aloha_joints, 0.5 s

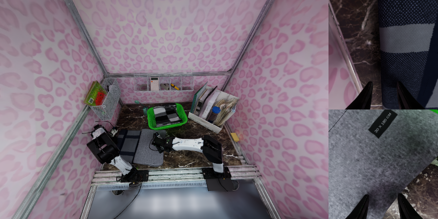R joints 69 114 81 -36 15 34, 201 103 54, 36 23 -90, 54 -84 0, 44. L joints 43 104 68 -52 5 51, 252 517 35, 9 -4 -100, -14 -99 2, 38. Camera -108 66 898, 64 0 -77, -3 -100 -2
[0.751, 1.816, 1.195, -0.902, 0.095, 0.885, 0.41, 1.206, 1.988, 1.416, -0.631, 0.265, 0.594, 0.48]

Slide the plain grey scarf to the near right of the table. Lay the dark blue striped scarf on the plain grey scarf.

[0.746, 1.836, 1.184, -0.895, 0.104, 0.880, 0.00, 1.204, 2.003, 1.410, -0.635, 0.261, 0.591, 0.00]
